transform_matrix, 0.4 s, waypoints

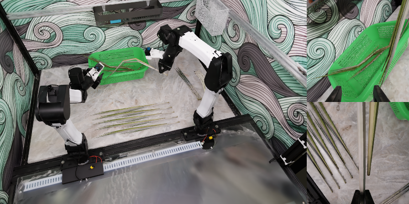R 271 -157 235, 19 28 -94, 85 -52 1, 6. L 399 160 190, 81 -55 -18, -55 -63 -55, 41. Camera -509 94 929, 63 -17 -75, -26 -97 0
right matrix: 0.485 0.854 0.187 0.271 0.807 -0.520 0.282 -0.157 0.338 0.014 -0.941 0.235; gripper: 0.006
left matrix: -0.189 -0.551 0.813 0.399 -0.549 -0.627 -0.553 0.160 0.814 -0.551 -0.184 0.190; gripper: 0.041

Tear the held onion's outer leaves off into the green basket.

right matrix: 0.565 0.789 0.240 0.262 0.719 -0.614 0.325 -0.149 0.404 -0.011 -0.915 0.273; gripper: 0.003
left matrix: -0.182 -0.525 0.831 0.395 -0.548 -0.648 -0.529 0.125 0.816 -0.552 -0.170 0.203; gripper: 0.042
